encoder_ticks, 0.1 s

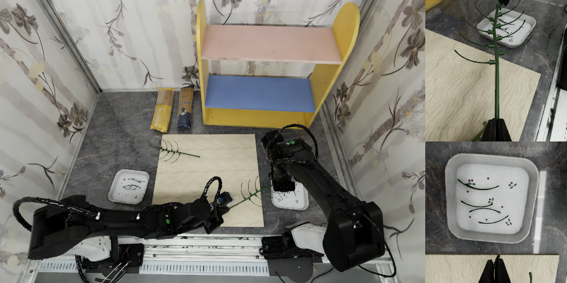R joints 15 72 54 -72 11 109, 189 -286 109, 2 -19 -98, -100 7 -4, 3. L joints -77 86 37 14 -10 -7, 114 -83 93, 33 -75 -57, -92 -40 -1, 5. Camera -123 -50 894, 54 0 -84, -4 -100 -3
2216,2870,2662,1226,2174,3293,3,1175,3030,2469,2207,1934,1972,5

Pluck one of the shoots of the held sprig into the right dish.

2127,2876,2715,1211,2176,3168,0,1175,3030,2469,2207,1934,1972,0
